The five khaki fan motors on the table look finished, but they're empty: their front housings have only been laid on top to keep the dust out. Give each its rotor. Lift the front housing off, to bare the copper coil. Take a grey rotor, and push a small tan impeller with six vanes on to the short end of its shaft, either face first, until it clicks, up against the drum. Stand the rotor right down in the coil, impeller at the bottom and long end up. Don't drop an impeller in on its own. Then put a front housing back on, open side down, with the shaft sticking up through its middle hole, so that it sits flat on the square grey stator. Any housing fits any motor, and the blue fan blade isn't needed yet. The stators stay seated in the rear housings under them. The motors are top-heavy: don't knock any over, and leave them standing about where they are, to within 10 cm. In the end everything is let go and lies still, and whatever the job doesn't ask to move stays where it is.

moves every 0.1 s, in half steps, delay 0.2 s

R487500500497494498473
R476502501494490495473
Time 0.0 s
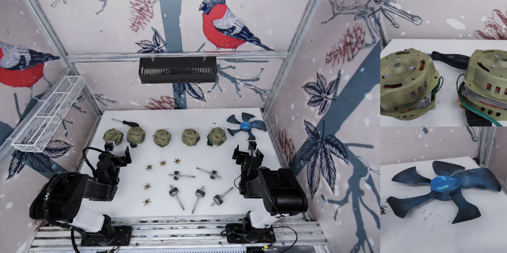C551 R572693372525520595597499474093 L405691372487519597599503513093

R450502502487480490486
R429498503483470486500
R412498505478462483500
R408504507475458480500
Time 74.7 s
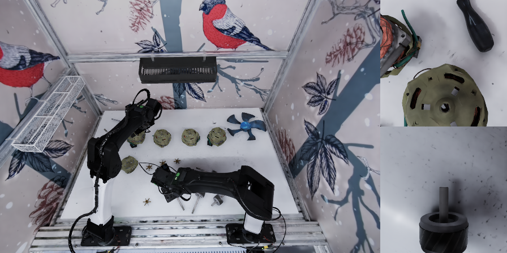C551 R479705322483595527585500552064 L425684399446576537566510575092

R495552506 L479526511502486504500
R497546508 L481522511502488504500
R498544506 L483522512503490502500
R499542504499498494500 L484524510502490504500
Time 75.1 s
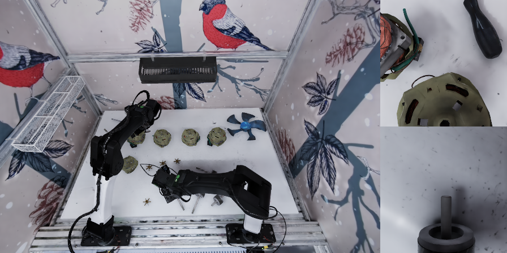C551 R478710323482594528586501551064 L422687401444576534562510578092

R500542503498498493500 L487526510503492502500
R502542501498498493500 L487532507500492503500
R503538502498496493500 L488534506500494503500
R504534501498496493500 L489532504499494504500
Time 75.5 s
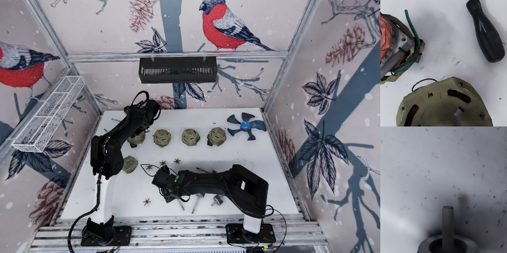C551 R477713324481594528586502551064 L422688401444575534560509579092

R506530499499496492500 L490530503498494503500
R507530498499496492500 L489522504500494503500
R507530498497496490500 L490522503499494504500
R508528496497496490500 L490522503498494503500
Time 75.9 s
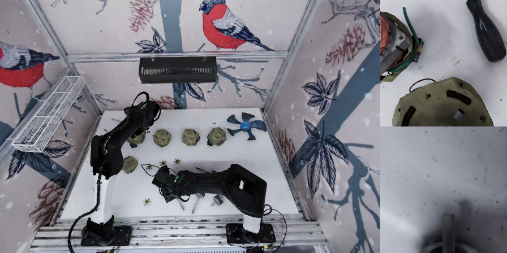C551 R476714324481594528586502551064 L421690401443575534560509579092

R508528496497496490500 L490520503498494503500
R507526498499496492500 L490518503
R507522498498496493500 L493506502
R504512498 L496496502
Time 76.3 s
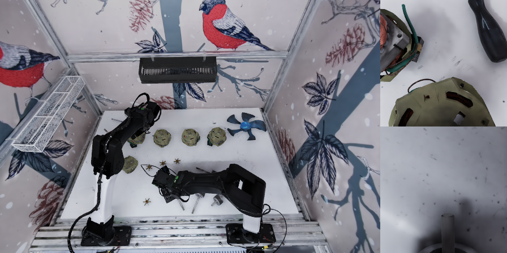C551 R476715324482594528586501551064 L421693402442575533559510580092

R503504500 L499492502
L502494501
L500496500
hold
